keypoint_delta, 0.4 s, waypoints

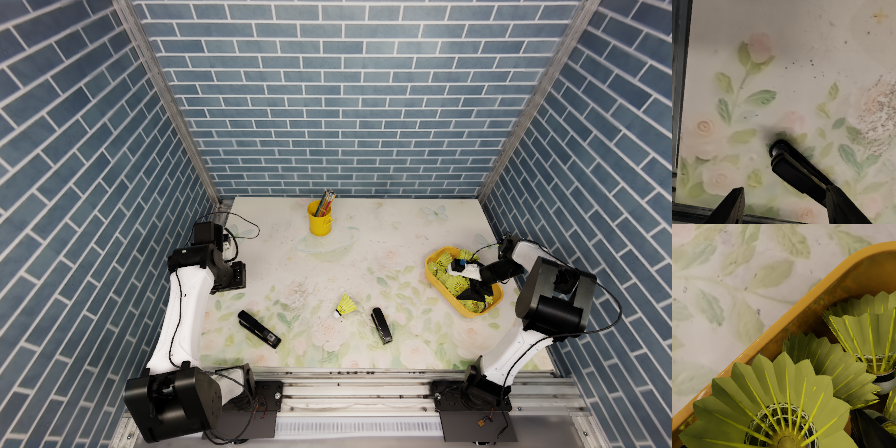R 407 819 423, -53 84 8, 17 1 99, 74. L -287 694 368, -5 95 30, 99 0 17, 52. Camera 883, 0 77 64, 100 0 0

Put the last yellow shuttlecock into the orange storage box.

R502419495503502494501501503 L500500500504500501495500500
